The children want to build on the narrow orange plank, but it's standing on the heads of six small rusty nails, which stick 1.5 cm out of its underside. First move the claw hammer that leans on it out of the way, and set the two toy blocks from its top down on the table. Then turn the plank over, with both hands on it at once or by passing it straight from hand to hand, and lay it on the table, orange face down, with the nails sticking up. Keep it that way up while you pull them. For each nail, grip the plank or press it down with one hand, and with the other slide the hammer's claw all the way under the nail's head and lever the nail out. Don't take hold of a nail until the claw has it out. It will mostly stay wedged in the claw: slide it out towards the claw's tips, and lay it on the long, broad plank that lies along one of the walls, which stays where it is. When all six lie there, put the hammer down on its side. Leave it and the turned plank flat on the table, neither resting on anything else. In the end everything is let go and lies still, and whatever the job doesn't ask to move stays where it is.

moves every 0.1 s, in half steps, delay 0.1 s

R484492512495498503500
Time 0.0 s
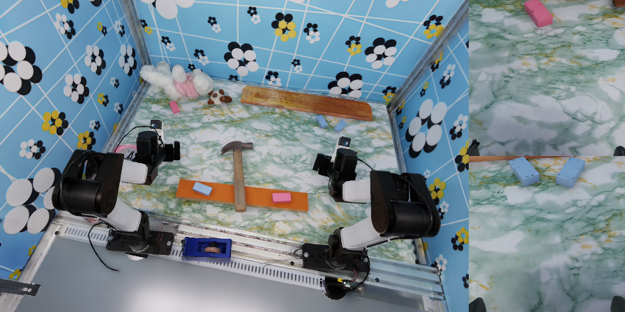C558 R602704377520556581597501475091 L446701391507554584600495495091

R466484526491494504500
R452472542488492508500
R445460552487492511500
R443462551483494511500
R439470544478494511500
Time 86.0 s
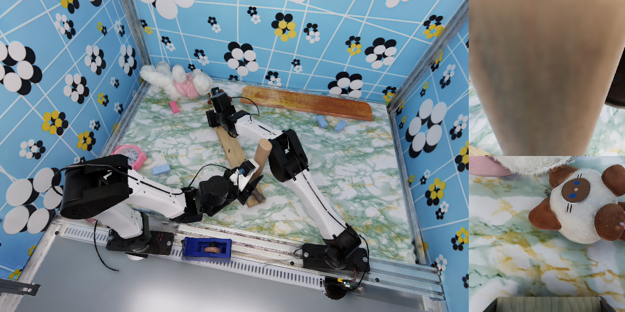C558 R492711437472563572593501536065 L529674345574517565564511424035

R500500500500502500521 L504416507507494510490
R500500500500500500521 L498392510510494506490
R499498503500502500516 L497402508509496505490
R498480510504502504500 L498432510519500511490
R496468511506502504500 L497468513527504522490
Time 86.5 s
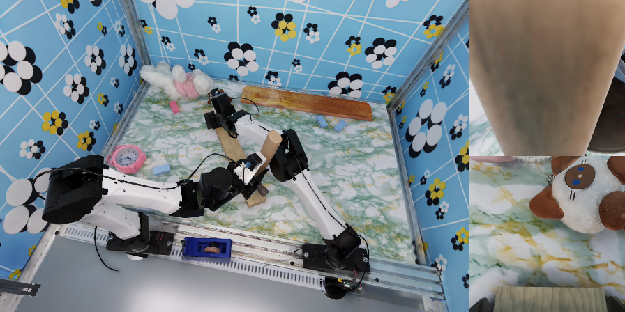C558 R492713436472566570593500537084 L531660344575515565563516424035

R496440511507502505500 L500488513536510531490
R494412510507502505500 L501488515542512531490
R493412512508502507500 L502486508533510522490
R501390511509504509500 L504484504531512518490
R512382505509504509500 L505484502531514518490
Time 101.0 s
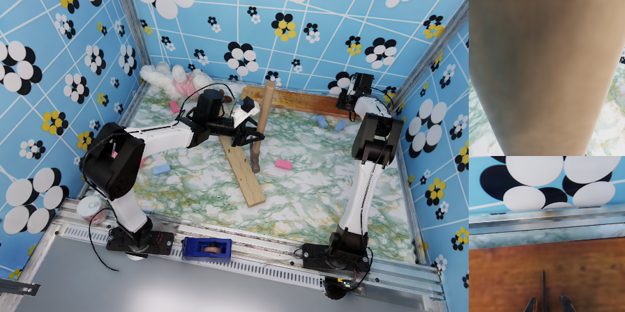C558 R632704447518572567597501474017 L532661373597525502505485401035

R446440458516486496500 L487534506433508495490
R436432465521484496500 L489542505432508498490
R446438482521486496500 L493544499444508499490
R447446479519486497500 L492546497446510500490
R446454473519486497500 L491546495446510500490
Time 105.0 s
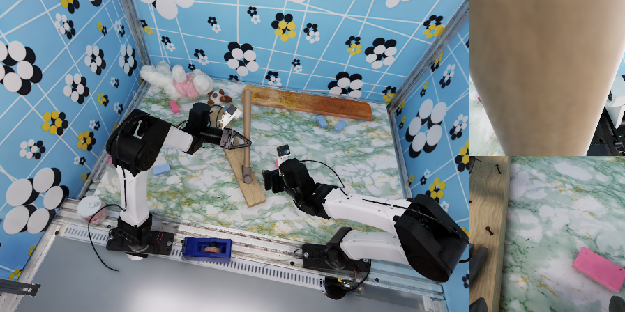C558 R545694358475559577595501530089 L524680376598513486502418442035

R470504452503502501500 L501494502
R470504452503502501500 L501494502
R469506451503502501500 L500496500
R467508452502504499500 L500496500
R467510452501504497500
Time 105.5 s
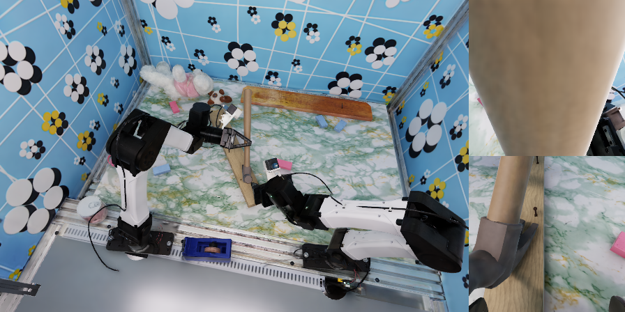C558 R535695347469558576593502536089 L524680376598513486502419442035

R471524459503504496500
R470526466504504500500
R479516484504506504500
R487518500505508506500
R494520510506510508500
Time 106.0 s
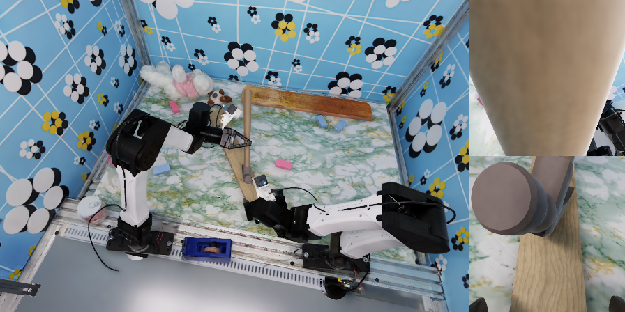C558 R530702338469560574592499539089 L524680376598513486502419442035

R499532507504506504500
R500524504504504504500
R496514504505504506500
R492510506505504506500
R496512504504504504500
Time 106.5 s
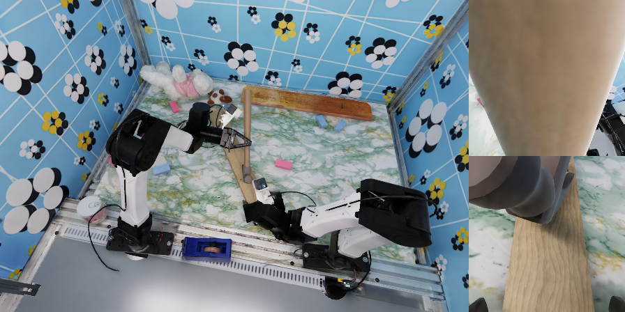C558 R529707338470559575593499537089 L524680376598513486502419442035

R500514504
R500514504
R499514503
R501514502
R500506504
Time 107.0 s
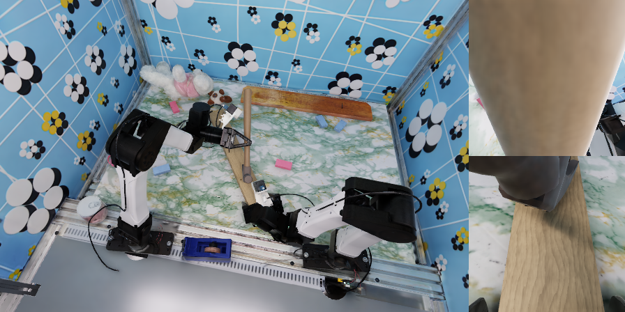C558 R529711339470559575593500537089 L524679376598512486502419442035

R500502504
hold
hold
R505502502
R505502502
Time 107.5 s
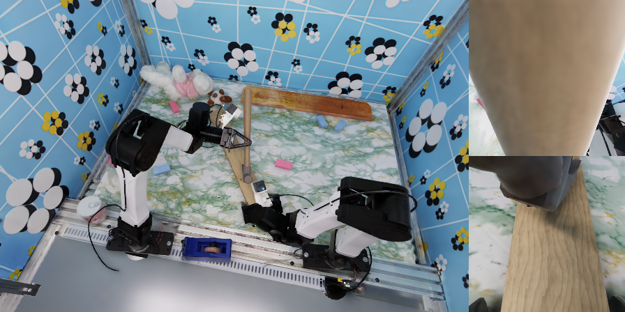C558 R529711339469558576593501537089 L524679376598512486502419442035

R505502502
hold
hold
hold
hold
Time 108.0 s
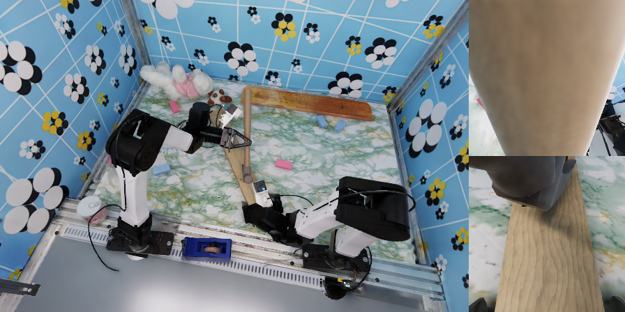C558 R529712339471557577594500535089 L524679376598512486502419442035

R499500498500500500463 L500508504
R499500498498500501463 L497514508
R500500500498500501480 L499514507
R500500500498498501488 L499516512
R500500500498498501488 L501520515
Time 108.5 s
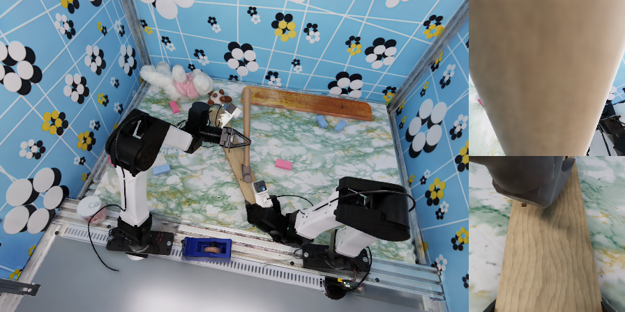C558 R529712339471557577594500535065 L524679377598512486502419441035

R500500500498498501488 L501524515
L501528520
L501536520
R498500496 L501538520495500503490
R498500496 L500538513493500504490
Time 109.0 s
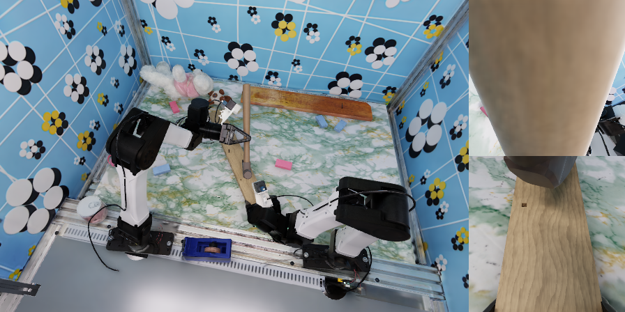C558 R529712339471557577593500535065 L524677380598511486500421439035

R496500497 L502538508493500504490
R496500497 L502536504493500504490
R496500497 L504536503494500505490
L502536504494500505490
L502536504494500505490
L502534504493500504490
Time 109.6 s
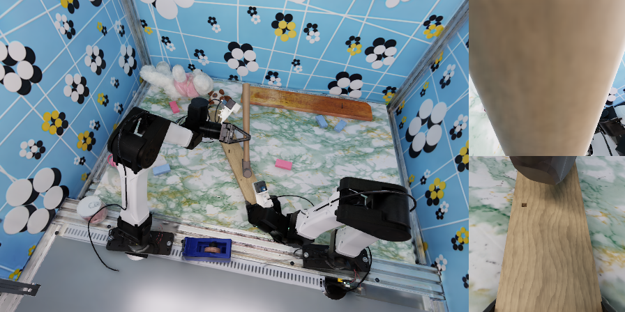C558 R530712339471557577593500536065 L524678381598511486500421439035

L500526500493500504490
L502514499
L499500498
hold
hold
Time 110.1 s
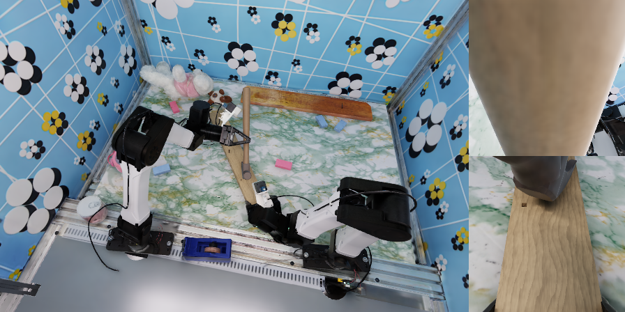C558 R530711339471557577593500536065 L524682381598512486502419442035

L501510497
L500522496
L498526501
L499530507498502501490
L497532517495500503490
L495534527494498505490
L494530537495494507490
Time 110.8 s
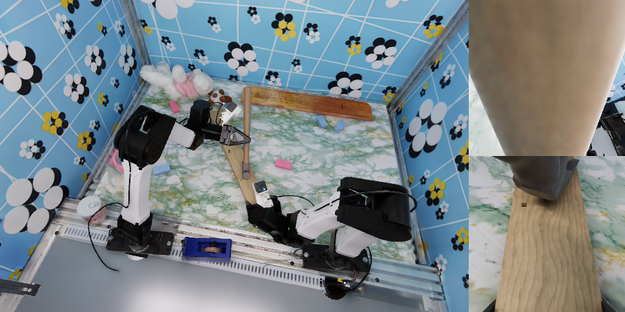C558 R530712339471557577593500536065 L524682381598510482498419441035

L492526542495492507490
L494522543496492506490
L496516542498492505490
L498512537500494504490
L498506532499494503490
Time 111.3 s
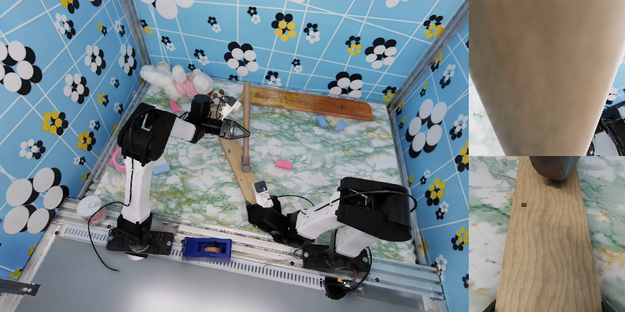C558 R530712339471557577593500536065 L524682388598511483499419442035

L497506530512492501490
L496506533522490500490
L496498520534490501490
L495492507546488502490
L494488496555486502490
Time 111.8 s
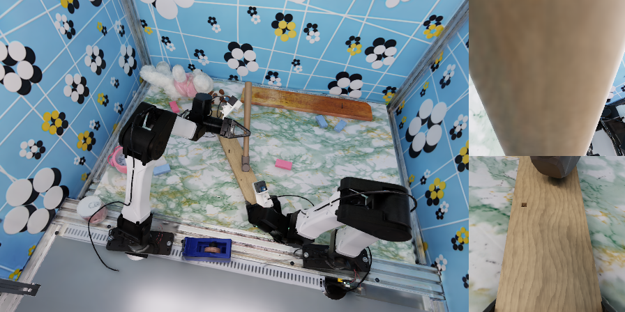C558 R530712339471557577593500536065 L524682388598511481498418442035

L494484487559484502490
L493482486562482503490
L495482485562484503490
L494484483562484503490
L494484483561484501490
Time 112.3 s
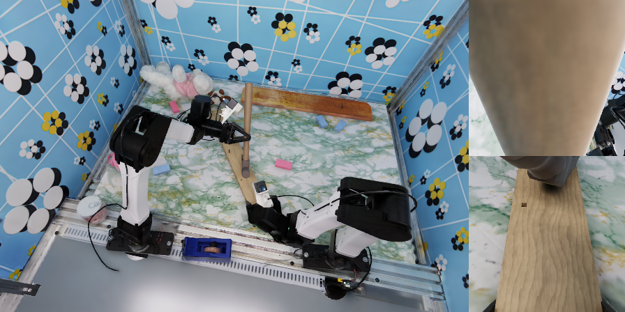C558 R530712339471557577593500536065 L524679382598514485498434425035

L495484480563486500490
L494484479563486500490
L494484479563486500490
L496486478563486502490
L496488479561486501490
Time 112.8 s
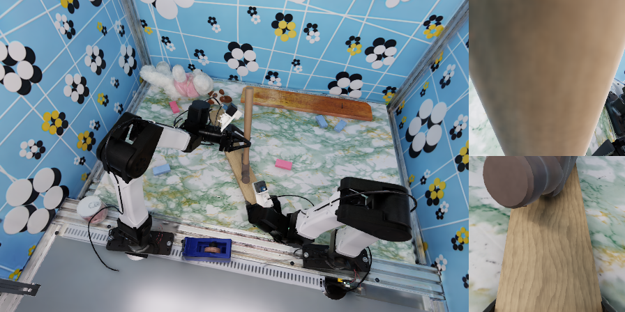C558 R530712339471557577593500536065 L524676374598517490499456410035

L496490479561486501490
L496490479561486501490
L496490479563486500490
L496492482563486500490
L496494484561486501490
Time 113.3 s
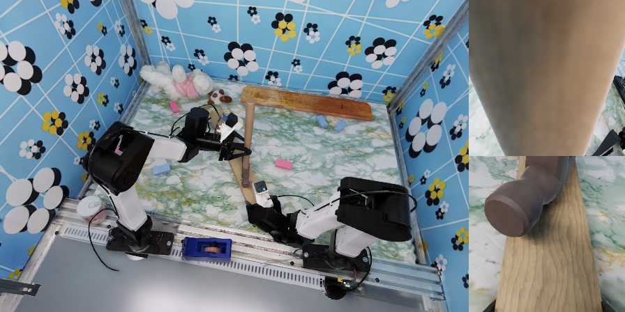C558 R530712339471557577593500536065 L524674366598519495499480402035

L496496488558484500490
L495496489558484500490
L495494485549486500490
L494492479539490498490
L494488483526492498490
